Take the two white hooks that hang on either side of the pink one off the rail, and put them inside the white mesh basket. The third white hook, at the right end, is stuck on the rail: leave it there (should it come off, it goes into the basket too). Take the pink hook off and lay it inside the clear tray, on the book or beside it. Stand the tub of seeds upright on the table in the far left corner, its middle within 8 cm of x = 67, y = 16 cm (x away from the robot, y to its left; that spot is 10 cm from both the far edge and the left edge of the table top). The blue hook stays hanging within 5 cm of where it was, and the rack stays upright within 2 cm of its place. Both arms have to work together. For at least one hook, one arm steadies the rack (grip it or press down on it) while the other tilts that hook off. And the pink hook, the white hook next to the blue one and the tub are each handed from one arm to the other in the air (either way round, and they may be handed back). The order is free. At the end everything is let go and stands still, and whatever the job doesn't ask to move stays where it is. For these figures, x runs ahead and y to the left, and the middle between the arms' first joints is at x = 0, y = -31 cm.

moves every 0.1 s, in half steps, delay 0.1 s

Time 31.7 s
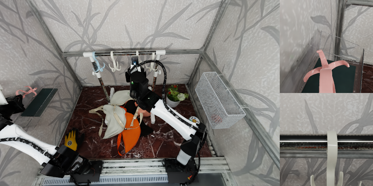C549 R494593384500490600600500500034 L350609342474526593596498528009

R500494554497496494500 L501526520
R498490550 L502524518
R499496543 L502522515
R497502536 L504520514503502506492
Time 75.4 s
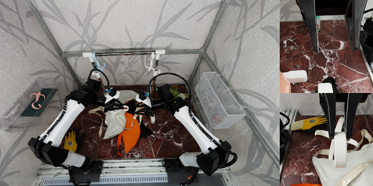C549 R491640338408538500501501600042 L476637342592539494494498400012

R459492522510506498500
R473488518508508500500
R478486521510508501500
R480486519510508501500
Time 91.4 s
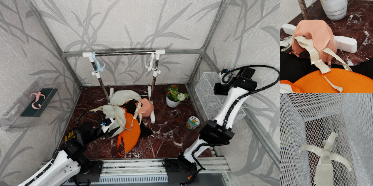C549 R620638373509577563599499486012 L463667332574530560556522420054

R494514497496498504525
R496514499494498503520
R476512500498494509500
R474494498502496507500
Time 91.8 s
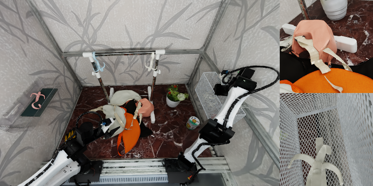C549 R622641373511579560599497485035 L463667332574530560556522420054

R476490497503496506500
R477490498503496506500
R477488498506496505500
R473454489520494505500
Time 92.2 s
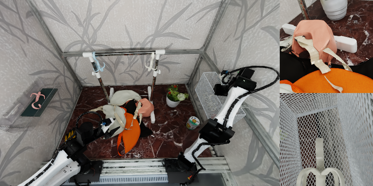C549 R622642373511580559599498485035 L463667332574530560556522420054

R469420480536490503500
R465384471550488502500
R463352461559486497500
R462362468554488495500
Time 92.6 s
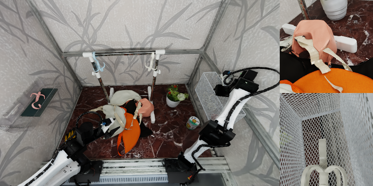C549 R622638371508575566599502486036 L463667332574530560556522420054

R446376473549484488500
R445398474540484482500
R441432476528482475500
R431448478519480464500
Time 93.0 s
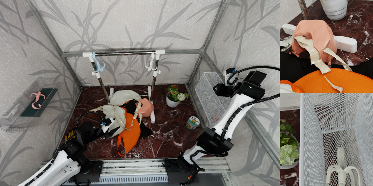C549 R613627367502564577600504493036 L463667332574530560556522420054

R431458481514480461500
R434466481509482457500
R444474479506486454500
R448484480504488457500
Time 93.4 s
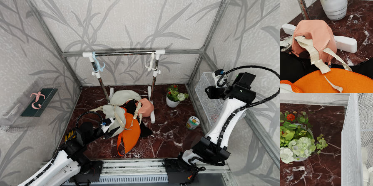C549 R599628364498565576600494507036 L463667332574530560556522420054

R449490478501488455500
R454494477499486453500
R469490480502490459500
R478496480498490460500
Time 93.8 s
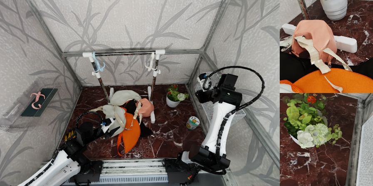C549 R586633361498571570596481522036 L463667332574530560556522420054

R481508480492490461500
R481524480485484460500
R490532478481484461500
R512536478478484464500
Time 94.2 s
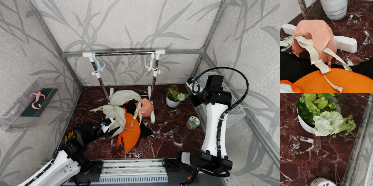C549 R578640359501579561589471536036 L463667332574530560556522420054

R523540483476484464500
R533550490472484469500
R535558494467482470500
R536558493467480470500
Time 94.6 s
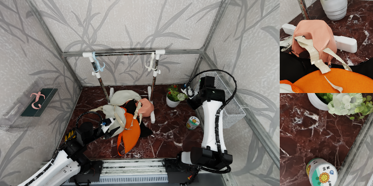C549 R579650356506589546580468551036 L463667332574530560556522420054

R535556491467478470500
R535556491467478470500
R536556493467478470500
R538558494466478472500
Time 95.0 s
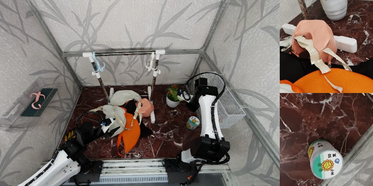C549 R582662354511596525569474567036 L463667332574530560556522420054

R538558494466478472500
R538558494466478472500
R538558494466478472500
R532532497479486478500
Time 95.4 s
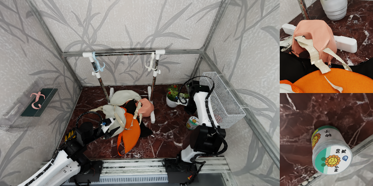C549 R585674353520598505558484580036 L463667332574530560556522420054

R533528500483488480500
R533524500485488481500
R530530500482488481500
R527520503489490485500
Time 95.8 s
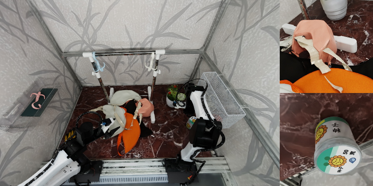C549 R587681352527596493550493586036 L463667332574530560556522420054

R526514504494492486500
R526508504496492486500
R523510505495494487500
R520512505495494487500
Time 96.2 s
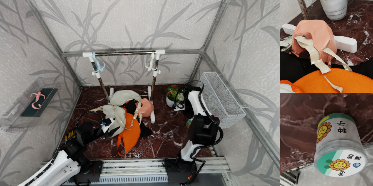C549 R589685351531594486546498589036 L463667332574530560556522420054

R520510505497494489500
R520508505497494489500
R523508505497494489500
R522506506498496490500
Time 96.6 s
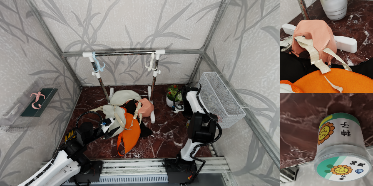C549 R589688351534592482543502590036 L463667332574530560556522420054

R520500505500498492500
R517494505504500493500
R514490505505500494500
R514490505505500494500
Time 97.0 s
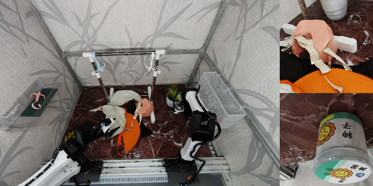C549 R590690351536591480542504591036 L463667332574530560556522420054

R514490505505500494500
R513490504505500494500
R510492504
R507492501
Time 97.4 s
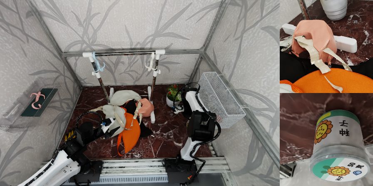C549 R591690351538591481541502591036 L463667332574530560556522420054

R504492501
R503492500
R501494499
R500494500
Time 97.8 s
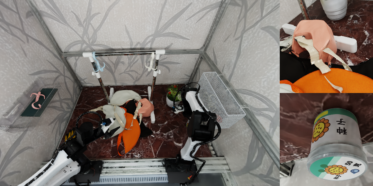C549 R591689352539590481541501591036 L463667332574530560556522420054

R500496500
hold
hold
hold
R510512498499500501540
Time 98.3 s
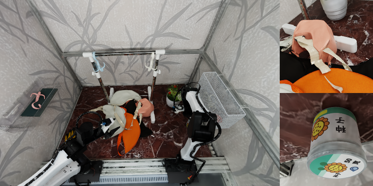C549 R591689352539590482541500591036 L463667332574530560556522420054

R520524499499500501540
R527536497499500501538
R528542499500498500518
R527544503501498501510
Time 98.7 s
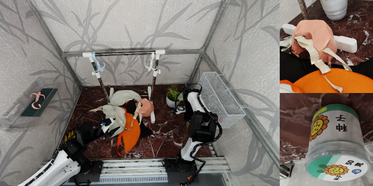C549 R594692351538591481542501591088 L463667332574530560556522420054

R529544507
R527542506
R523544505
R516542503
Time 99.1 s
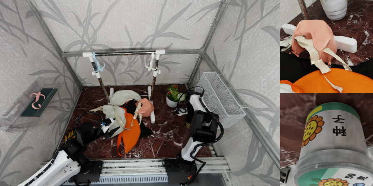C549 R599697350538591482543500590093 L463667332574530560556522420054

R512538505
R510534504
R509532502
R510532501
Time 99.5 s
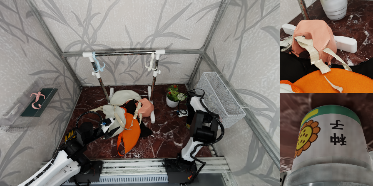C549 R601701350538591483542499591093 L463667332574530560556522420054

R508532500
R508534497
R504530498
R501524499494498500500
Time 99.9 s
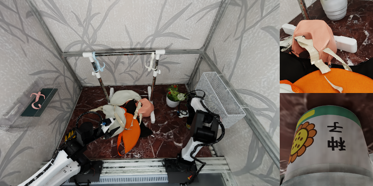C549 R602703350538591484542498591093 L463667332574530560556522420054

R500520500494498500500
R499520499494498500500
R499520499493498502500
R497520497493498502500
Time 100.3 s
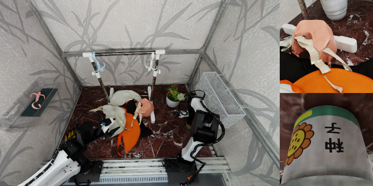C549 R603704350538591485542497591093 L463667332574530560556522420054

R497518497493498502500
R499510499
R500504500
hold
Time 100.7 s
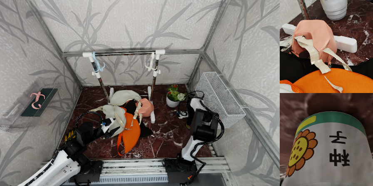C549 R602706349538591482541501591093 L463667332574530560556522420054

hold
hold
R500500500500500500460
R500500500500500500460
R499500499500500500460
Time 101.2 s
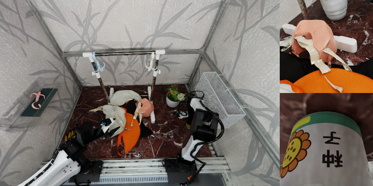C549 R603706350538591482541500591080 L463667332574530560556522420054

R499498499500500500460
R499498499500500500460
hold
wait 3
R477478498506508500490 L500498500500500500538
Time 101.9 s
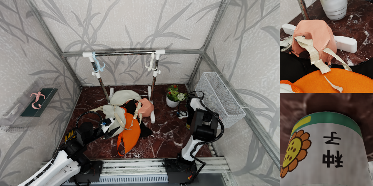C549 R603706349538591482541500591080 L463667332574530560556522420054

R456458498511516502490 L500500500500500500538
R438436497517524502490 L500500500500500500520
R449438502517520502490
R446430500523528502490
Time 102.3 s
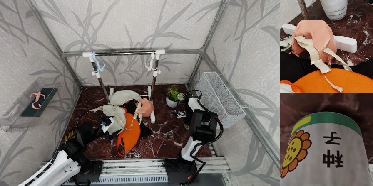C549 R597704349537591482545500589080 L463667332574530560556522420092

R439434496526536504490
R442444493523532505490
R436448490526538507490
R433452488527546509490
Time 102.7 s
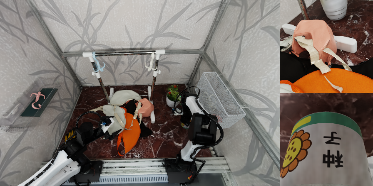C549 R589697348534593485556493583080 L463667332574530560556522420092

R423454484529552510490
R414454482530556511490
R414454479530558514490
R415458477529560516490
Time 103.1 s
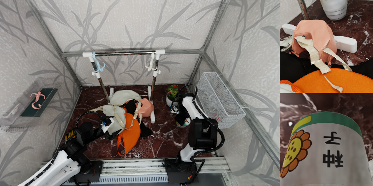C549 R578692346528595489572487568080 L463667332574530560556522420092

R415460477528560517490
R413464477525560517490
R410464480522558520490
R407464483518558522490
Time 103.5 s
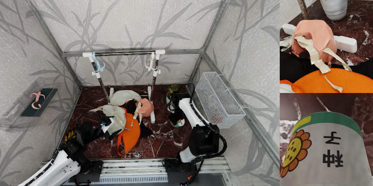C549 R565688342521598494587485547080 L463667332574530560556522420092

R406462488517558526490
R402456495514556529490
R428460499514544523490
R425460502511542526490
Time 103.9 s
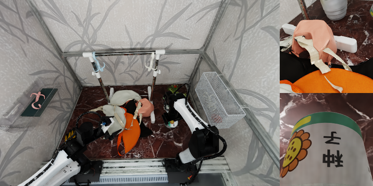C549 R552685340511599494596491526080 L463667332574530560556522420092

R419462502509542529490
R429464503508534526490
R420464508504534531490
R413464510500536535490
